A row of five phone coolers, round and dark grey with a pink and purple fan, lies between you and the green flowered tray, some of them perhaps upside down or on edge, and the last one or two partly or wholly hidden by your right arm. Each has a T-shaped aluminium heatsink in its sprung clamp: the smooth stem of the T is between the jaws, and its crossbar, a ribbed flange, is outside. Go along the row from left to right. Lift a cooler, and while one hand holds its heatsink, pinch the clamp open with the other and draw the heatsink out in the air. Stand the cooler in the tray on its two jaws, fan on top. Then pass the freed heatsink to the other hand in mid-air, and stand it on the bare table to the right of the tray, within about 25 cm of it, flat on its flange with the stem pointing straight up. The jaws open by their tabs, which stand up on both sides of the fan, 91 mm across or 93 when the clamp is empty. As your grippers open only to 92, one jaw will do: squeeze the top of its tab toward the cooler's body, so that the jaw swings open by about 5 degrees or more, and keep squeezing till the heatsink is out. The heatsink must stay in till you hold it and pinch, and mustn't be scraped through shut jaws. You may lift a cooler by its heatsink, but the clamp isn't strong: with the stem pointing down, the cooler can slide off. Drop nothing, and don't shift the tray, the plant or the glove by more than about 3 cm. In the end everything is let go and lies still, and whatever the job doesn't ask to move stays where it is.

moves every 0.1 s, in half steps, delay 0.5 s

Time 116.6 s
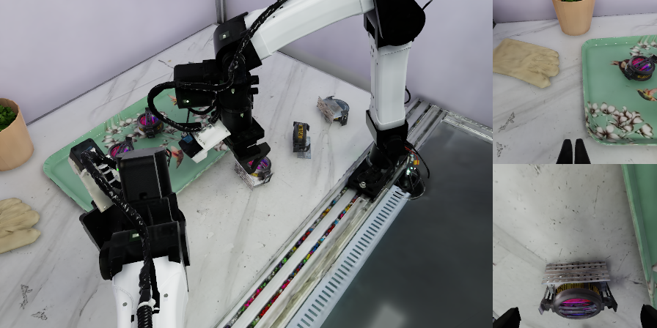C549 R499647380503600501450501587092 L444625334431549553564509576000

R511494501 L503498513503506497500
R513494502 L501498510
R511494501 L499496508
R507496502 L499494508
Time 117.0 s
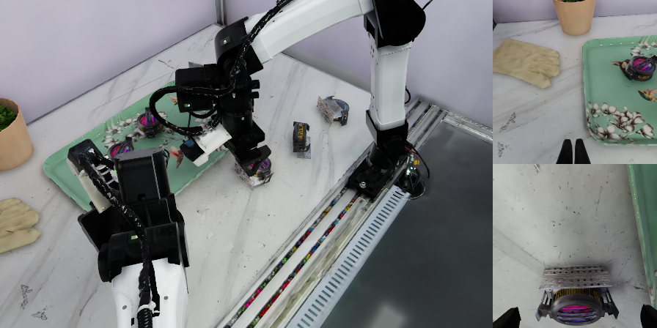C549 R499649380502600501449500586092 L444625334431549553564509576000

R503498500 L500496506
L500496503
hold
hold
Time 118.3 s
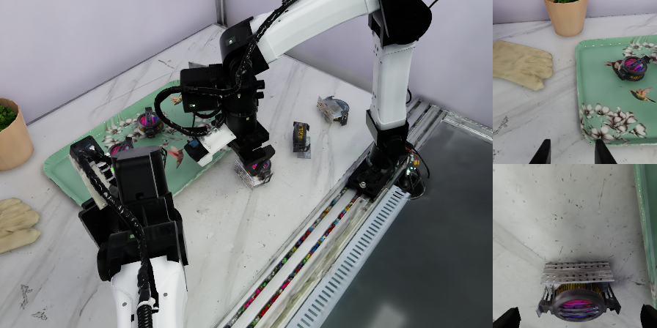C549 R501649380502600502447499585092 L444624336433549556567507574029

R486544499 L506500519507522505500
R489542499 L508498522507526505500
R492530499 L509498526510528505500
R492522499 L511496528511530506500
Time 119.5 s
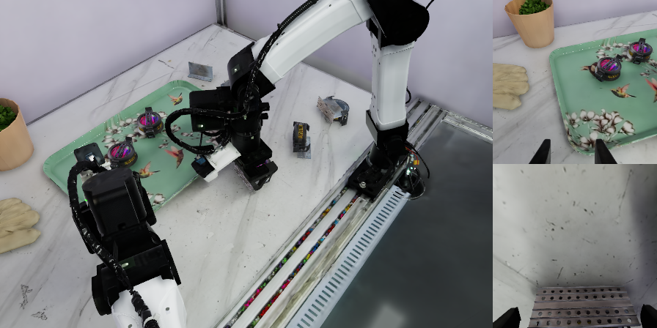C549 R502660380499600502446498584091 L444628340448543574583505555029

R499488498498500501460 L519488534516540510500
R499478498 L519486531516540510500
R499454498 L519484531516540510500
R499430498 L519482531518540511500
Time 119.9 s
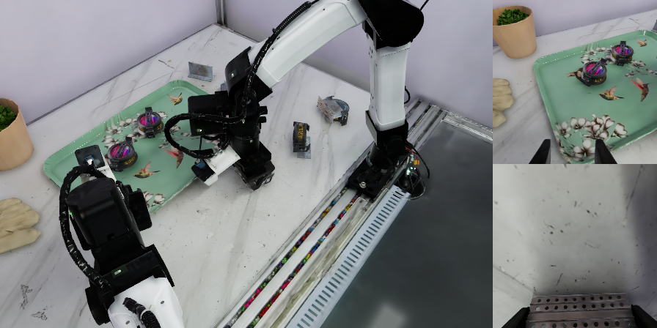C549 R502662380501600502445499584075 L445629344459538583590505543029

R482406497490508501490 L521484530518540511500
R470392496481516503490 L521484527518538511500
R458402497472526501490 L521482527518538511500
R456422498465532496490 L519482526518538511500
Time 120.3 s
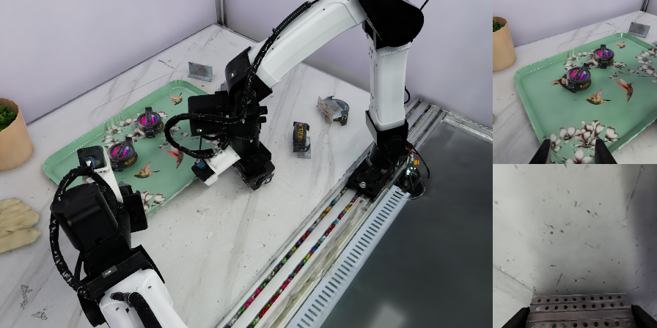C549 R502662380501600502445499584075 L445630347472534590596504529029

R456446495460536490490 L518482527516538513500
R458462488456538483490 L515478527519538513500
R454462484454540484490 L514470528520540514500
R452454481451540487490 L511468528520538514500
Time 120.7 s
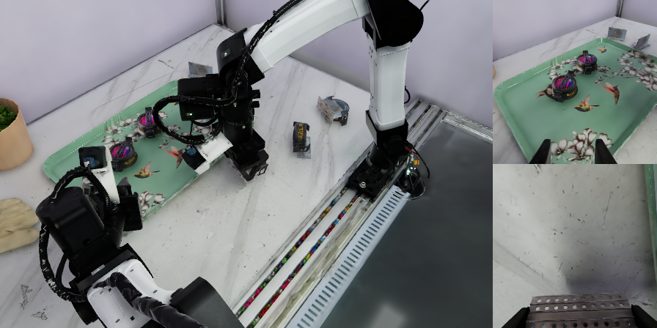C549 R499654379501600500446501584075 L446630351484530594599505516029

R450450479451540489490 L511468528520538514500
R450448479450542491490 L514472525519538513500
R449450478449542493490 L512478524518538511500
R448448479448542495490 L514480522518538511500
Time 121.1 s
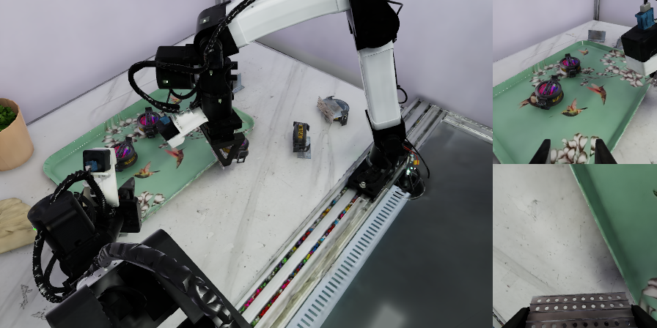C549 R487645381500598481463517591075 L448633354500525597600505499029

R442446479448542498490 L513484521516536510500
R440444480448540500490 L513486518513534509500
R455450481459530501490 L510486512511526506500
R457452481461526504490 L512488514510522505500
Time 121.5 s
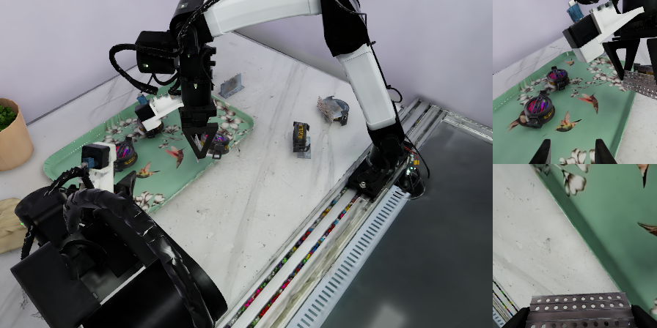C549 R477641381497593462481536591075 L449631357514519597598510484029

R456452483466524506490 L513494515508518503500
R456454485467522508490 L513498518504516502500
R458456491471520509490 L512496516504514502500
R462458493474518509490 L513494518504514502500
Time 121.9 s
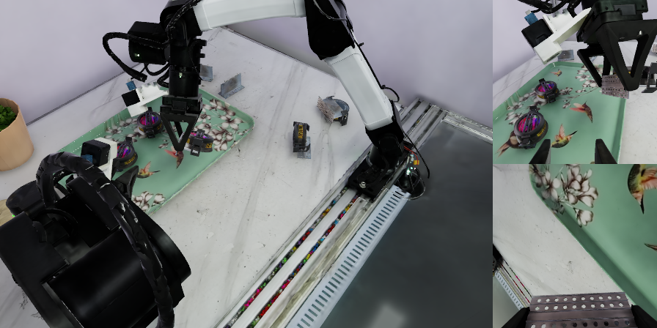C549 R469637380490584446499554584075 L450631361527514595594514471029

R467458492475514508490 L513496518503514500500
R468460491477514507490 L513500518502512499500
R469460492477512507490 L514498517503512500500
R468460493478512508490 L514500517503512500500
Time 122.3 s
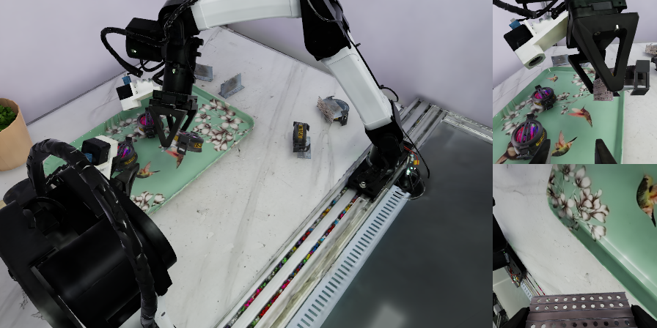C549 R464635379484577439508563577075 L450630362532512594592517466029

R469458495479510510490 L512498516502510499500
R475460495484508509490 L508498512502508499500
R480462496487506509490 L507496508502508499500
R483464496487504509490 L507498505500506497500
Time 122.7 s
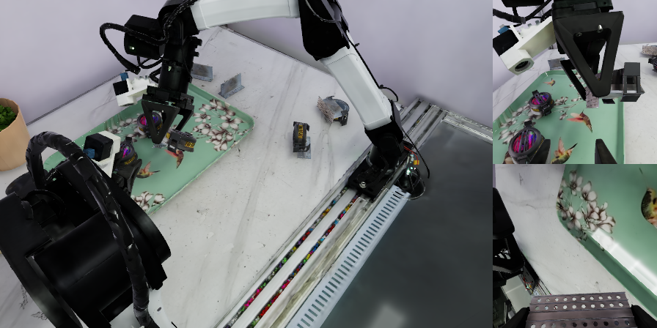C549 R461634379479573435513568572075 L451630365535511593591519463029

R485466495488502510490 L507500505500506497500
R488466495488502510490 L507500505500506497500
R489468496491502508490 L507500505500506497500
R492474497494500508490 L504498502
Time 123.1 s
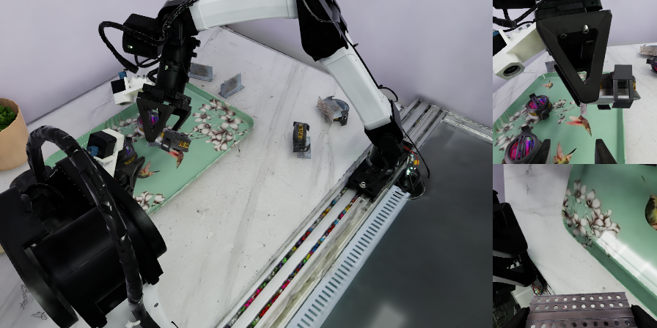C549 R459633379477571433516571569075 L452630366537511592590520461029

R496480498497500505490
R500488497
R503494500
R503494500
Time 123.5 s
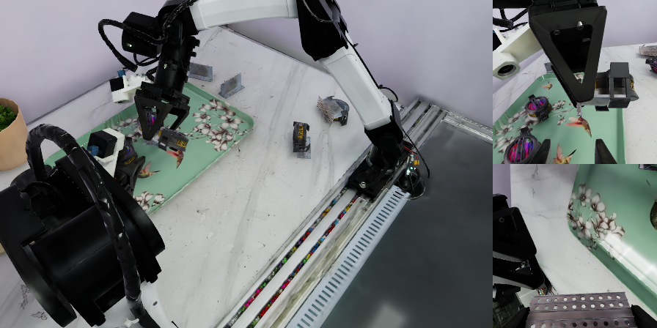C549 R458632378475568431516573567075 L452630367538510592590520460029

R503494500
R503494500
R501494502
R501496502
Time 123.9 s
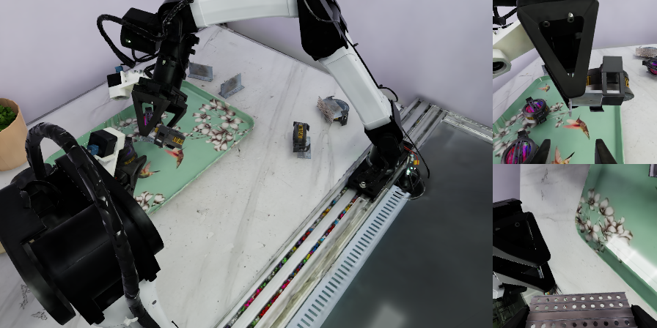C549 R457629378473566430514575565075 L453630367540510591589520459029

R503496500
R503496500
R503496500
R501496502
R501496502
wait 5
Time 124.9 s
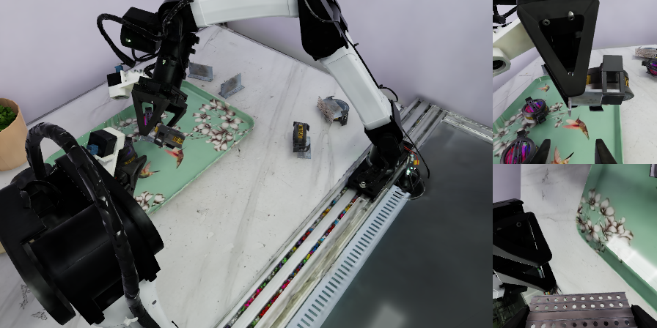C549 R457629378473566430514575565075 L453630367540510591589519459029

L502502506
L504502510
L506504522500500503500
L509504532
L510502539502500506500
L509502537
L505500530504496505500
L504498526504496505500
L501496523504496505500
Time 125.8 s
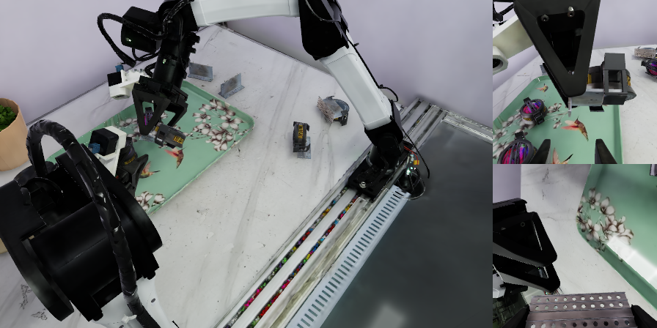C549 R457629378473566430514575564075 L454630368541510591589519458029

L501494523504496505500
L503496521503496503500
L503496519
L503498519
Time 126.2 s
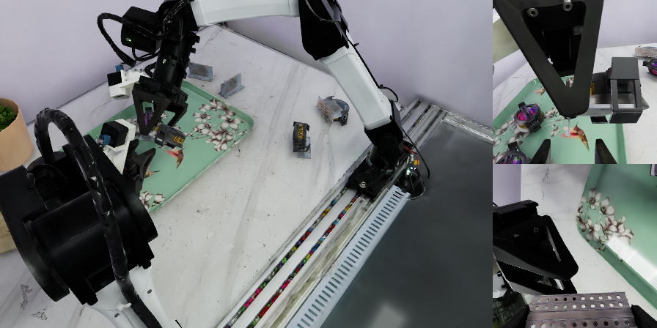C549 R457629378473566430514575565075 L456632373543511590588519456029

L499496514
L498496510
L498494507
L497494505
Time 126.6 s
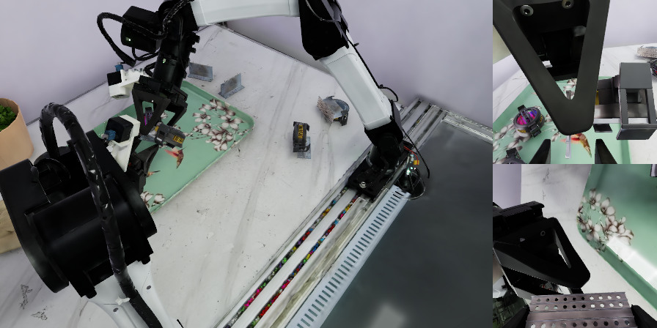C549 R457629378473566430514575565075 L457632376542511590588520456029

L500494506504498505491
L498496504503498503491
L500498503503500503495
hold
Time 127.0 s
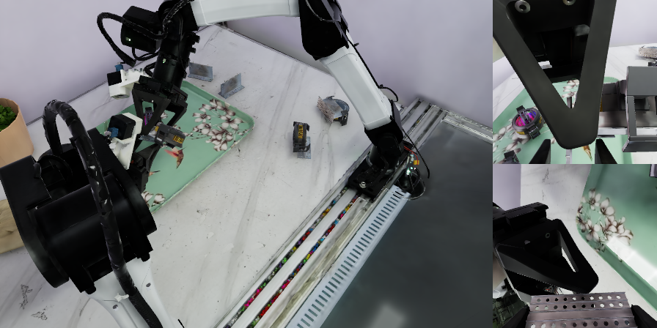C549 R457629378473566430514575565075 L457632378542511590588519457029

hold
hold
L500500500500500500479
L500500500500500500479
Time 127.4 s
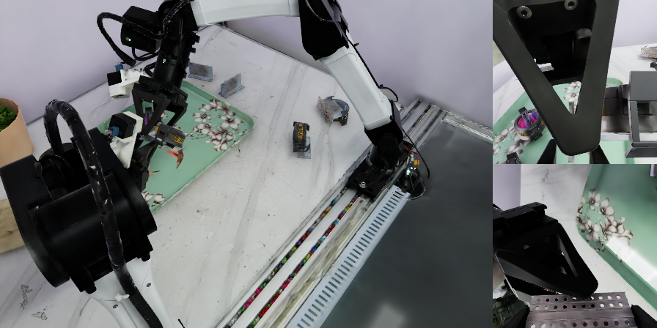C549 R457629378473566430514575565075 L457632378541511591588521458021

L500500500500500500493
hold
hold
hold
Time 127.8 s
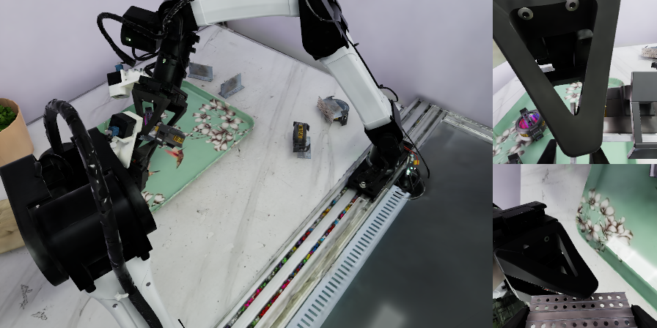C549 R457629378473566430514575565075 L457632378541511591588521458014

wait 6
R502500499500500500518
R500500500500500500518
R500498500500500500517
hold
hold
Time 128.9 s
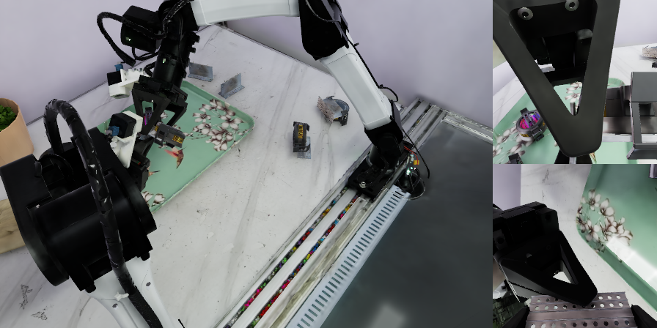C549 R457629378473566430514575565075 L457632378541511591588522458002

hold
R502496506
R505488515
R511476528
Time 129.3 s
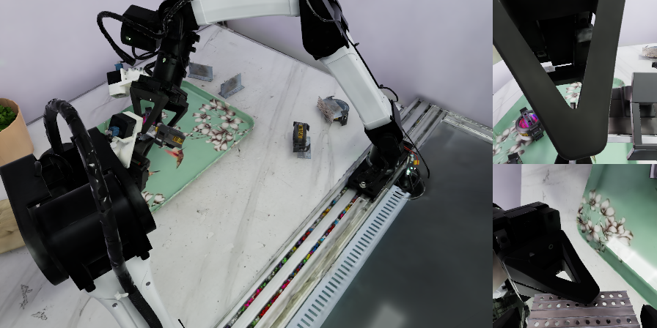C549 R457628378472566430514575565092 L457632378541511591588521458002

R517468541
R526464554501500504500
R537462561499500508500
R532474543498498507500
R537472542499498520500 L501496502500498497498
R541476544499498530500 L501494507500498494498
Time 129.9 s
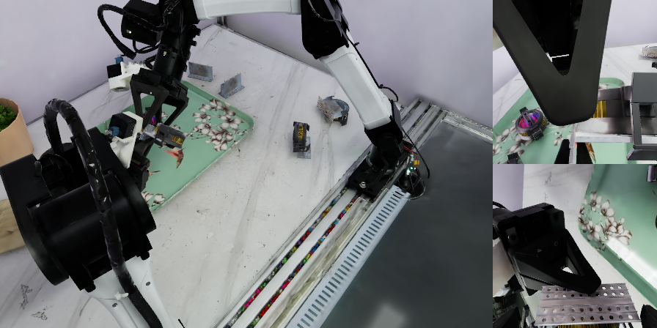C549 R457625381471566430513575565092 L457632378541511591588521458002

R544478551500500540500 L500490513501494489498
R535470568503502550500 L499488520501490483498
R525470566506500556500 L495484531500484476498
R517474557505498554500 L490484538501480470498
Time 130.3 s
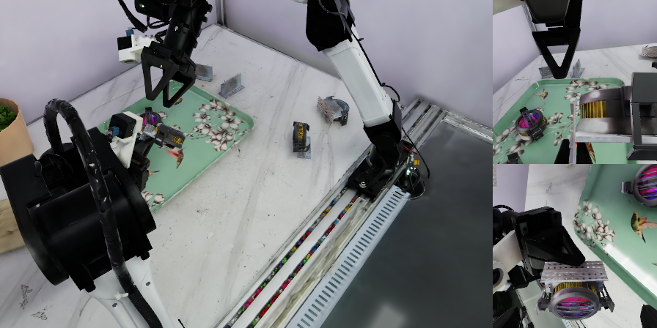C549 R461618391466566433511574567092 L457632378541511591588521458002

R508488533503496540500 L488482532502482477498
R491502511501494531500 L485474537503480473498
R479512494501494526500 L482468540505476469498
R480516489499496520500 L483470536505478475498
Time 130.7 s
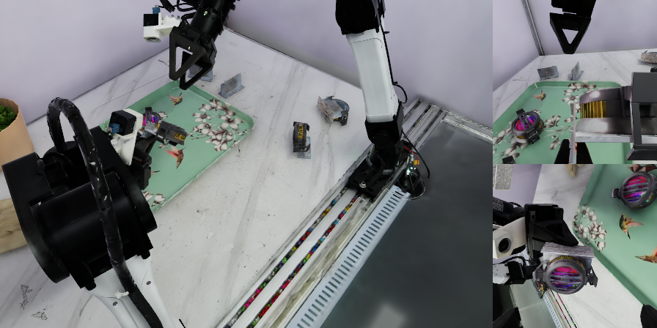C549 R470613401453560435501574568092 L458631380540509591590516459002

R485512492498498513500 L483474536505478475498
R486504493497498508500 L481472533506480476498
R491504492495496507500 L481472533507480478498
R494506490494496502500 L483474526506482482498
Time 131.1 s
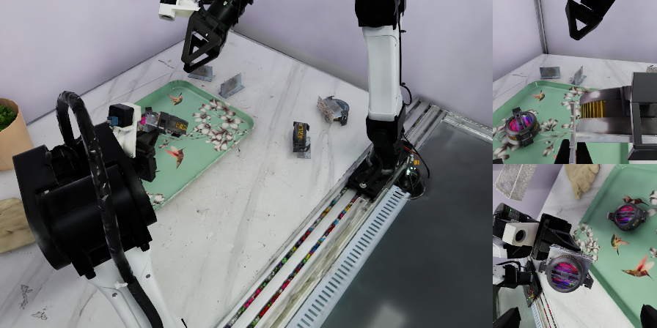C549 R472610407443553438489570570092 L458631383536508593593504463002

R495508491494498502500 L483474523507482483498
R496510490 L483474523508484485498
R498512491 L484472524508484485498
R499504496 L484474524508484485498
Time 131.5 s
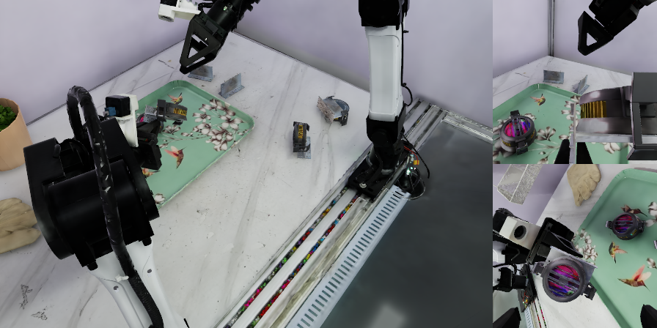C549 R471611408439550438484568571092 L458629389530504595595490471002

L487476519508486491498
L486478512509488495498
L487480509509490498498
L487480506508492501498
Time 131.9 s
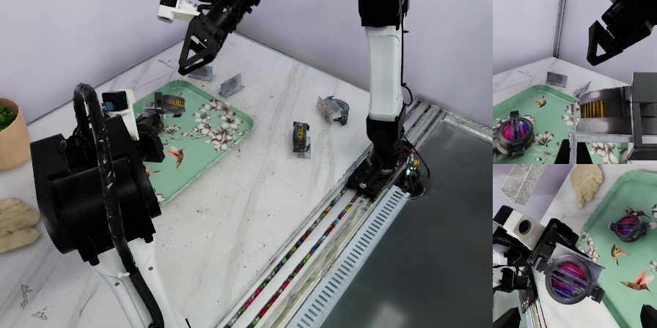C549 R470611407439548437482569570092 L458628392525503597595481476002

L490480506510494502498
L490480506510494502498
L491480505510494502498
L493484504507496502498
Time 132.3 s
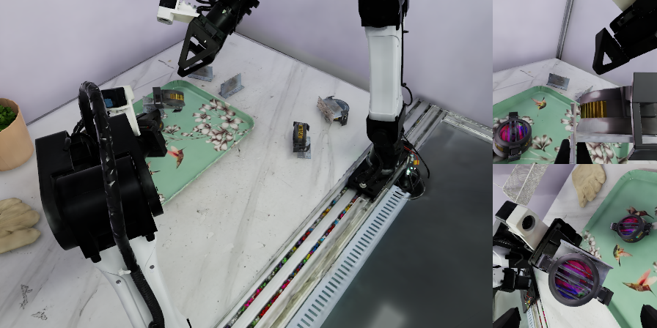C549 R470611406439547437482570569092 L458627394521503598595475480002

L497490503
L498496501
hold
L502504499
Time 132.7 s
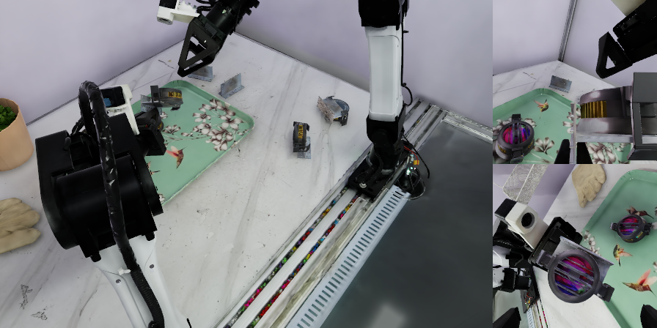C549 R470611406439547437482570569092 L457626394519501598595475481002

L502504499
hold
hold
hold
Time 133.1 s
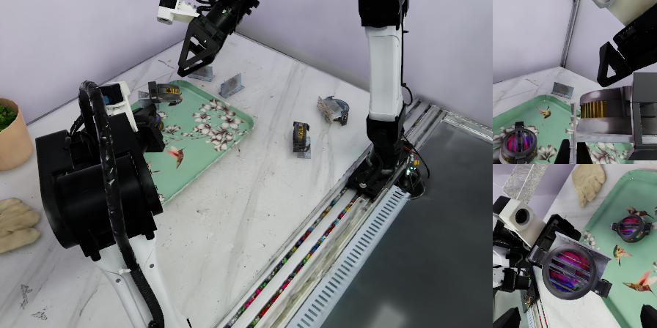C549 R470611406439547437482570569092 L456624395518498598596477482002

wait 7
R496502495
R492502491
R486508483497502503500
R481514474497504505500
R475516471495504507500
R472502474499504511500
R469488482502504514500
R471486488503504513500
R474486491505504512500
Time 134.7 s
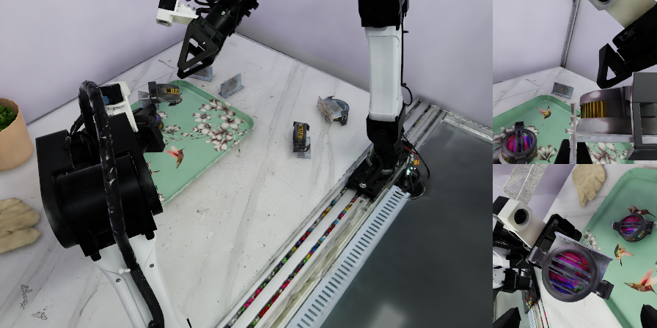C549 R469613405439547436483571568092 L456625395518498598596477482002

R477490491505504512500
R479494491505504509500
R479496491507504508500
R479494494507504508500
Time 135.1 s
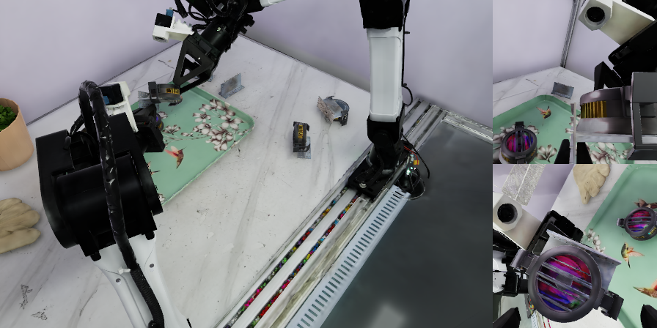C549 R467617400439545435484574566092 L456625395518498598596477482002

R482494497507504508500
R486494502505504506500
R488496505507504505500
R488494505507504505500
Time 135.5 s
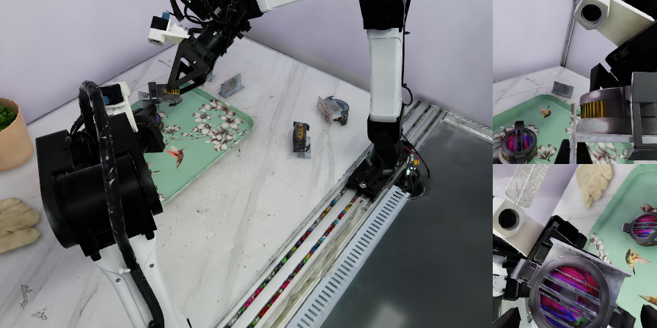C549 R465618398438543434483574565092 L456625395518499598596476482002

R490496506507504505494
R490496504507504505494
R493494504507502505500
R494496502504502505500
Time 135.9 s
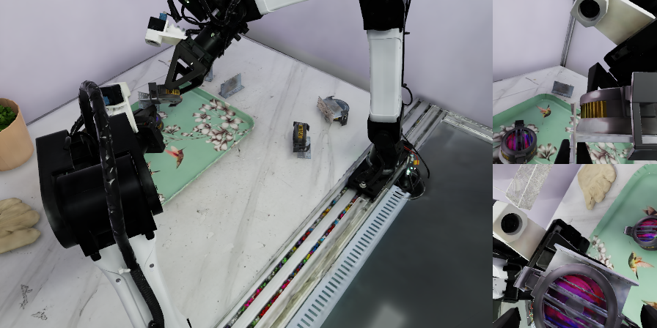C549 R464617397438542434482574565092 L456625394518499598596476482002

R498496501
R498496501
R500496500501500502460
R502496499500500500460
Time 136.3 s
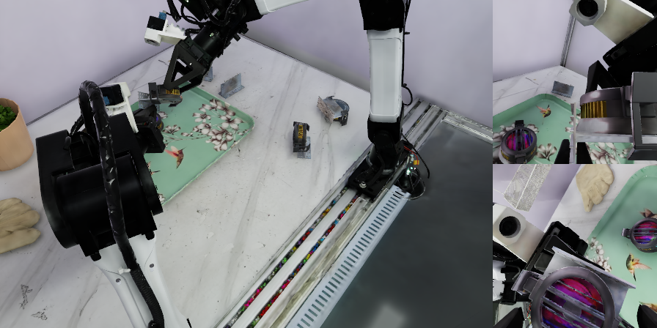C549 R463618397437543436482573566086 L456625394518499598596476482002

R502496499500498500460
R503498500500500500460
R501498502499500498460 L497496500
L497496500
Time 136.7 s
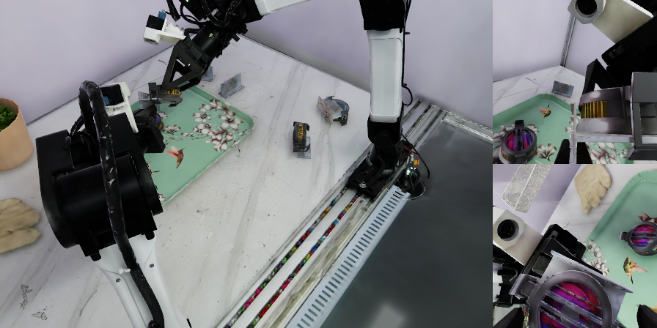C549 R462618398435543437482572567079 L456625394518499598596476482002

L497496500
L497496500
hold
hold
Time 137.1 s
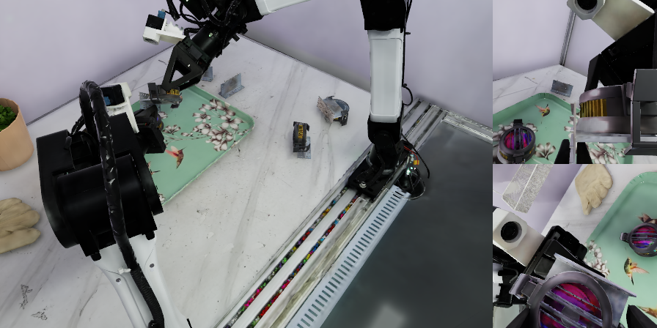C549 R462617397435543437482571568070 L456625394519499598595476482002

hold
hold
hold
hold
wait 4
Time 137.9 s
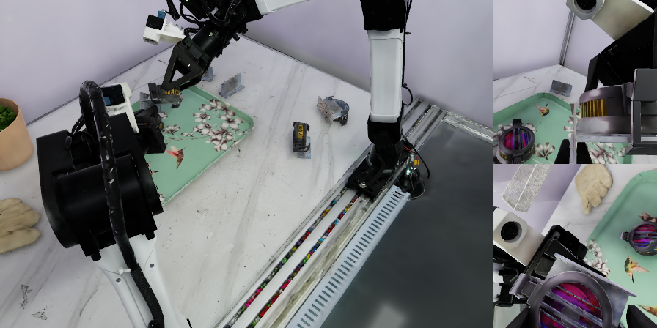C549 R462617397436543437482572567070 L457625394519499598595476481002

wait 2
L488500505
L478502506
L458508513
L438512517
R502504499 L425524517492498494498
R502506499 L428530512485500486498
R504506499 L459532504476500478498
R503506497 L483538499471502472498
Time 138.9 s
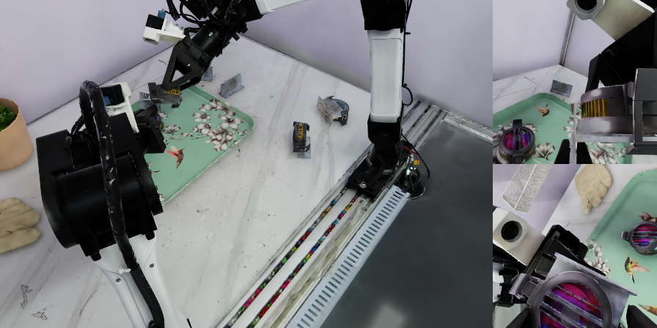C549 R462617397436543437482572567070 L456625395519499598595476481002

R501510504503500500490 L506552492464502468498
R500512513507498502490 L511542488467502468498
R498522528514498501490 L514528485472502474498
R496530538521498500490 L512528487475502477498
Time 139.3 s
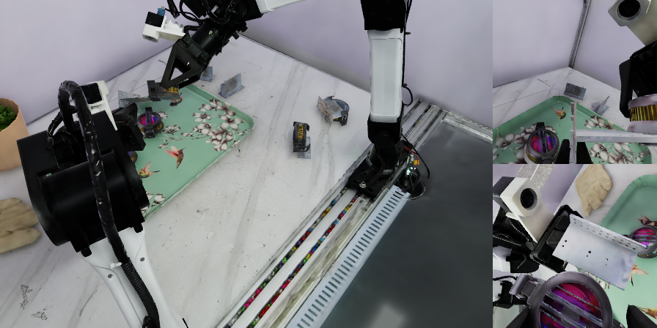C549 R462616398435543437482571568070 L444625396515499599596475485002

R490542559533498501490 L512532487477502480498
R487550577541498502490 L511534488480502483498
R489560589548498501490 L511530491483502486498
R492566592552498500490 L511524491487502491498
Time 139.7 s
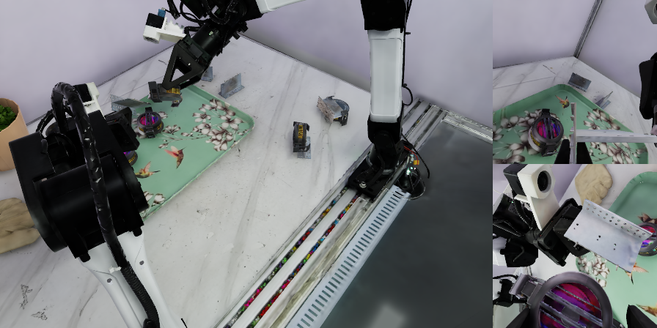C549 R463617397436544437481571568070 L442628396514508599592463490002

R495556573543498497490 L509518492489502491498
R496556575543496497490 L509516492492504494498
R493558580547496499490 L509516492492504494498
R495550573541498499490 L508514493493502495498
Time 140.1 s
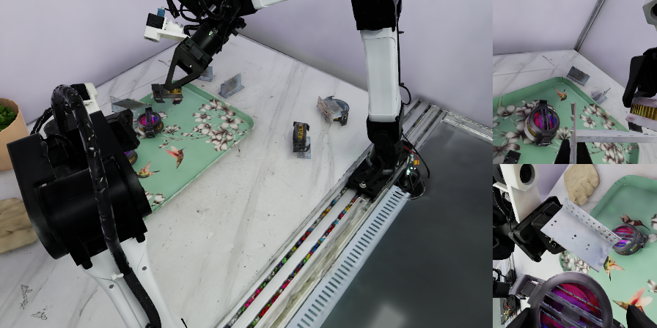C549 R462621404437551441479561576070 L443630395515514598590456493002

R496556580544498499490 L509510495495502497498
R494558585547498499490 L506506498
R490550577541498499490 L503502497
R488552584544498499490
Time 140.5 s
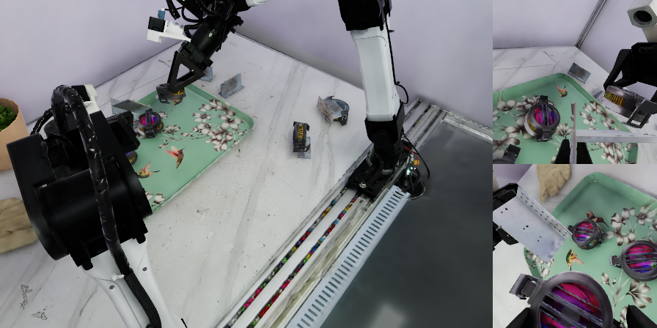C549 R461628414438561451477545586070 L443631395515516598589454494002

R486552591548498501490
R486538576541498502490
R487546574539500503490
R486548570537500503490
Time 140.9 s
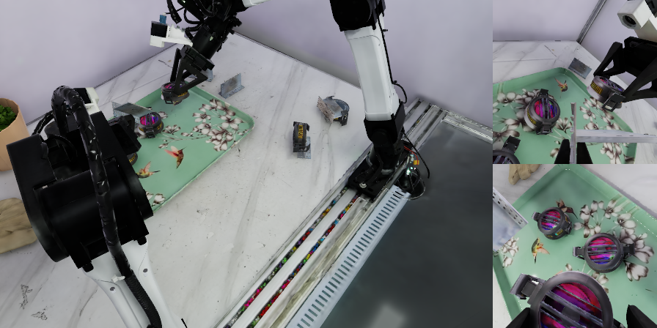C549 R461634422439568460475530592070 L443632394515518597588453495002

R485548563532500504490
R491558550524502500490
R496562538516502497490
R498562528511504498490
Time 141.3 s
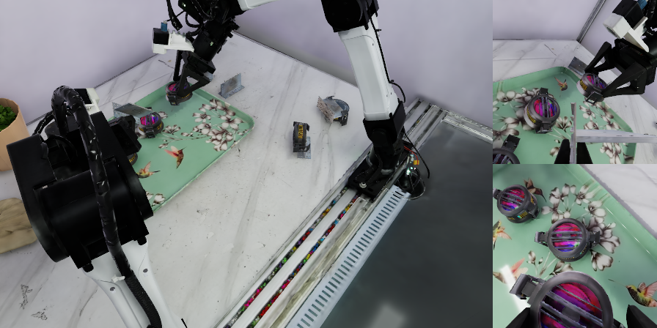C549 R461641431440575472473514595070 L444632394515519597588452495002

R500556524509504498490
R500546521507504499490
R498538523507504499490
R498538523507504499490
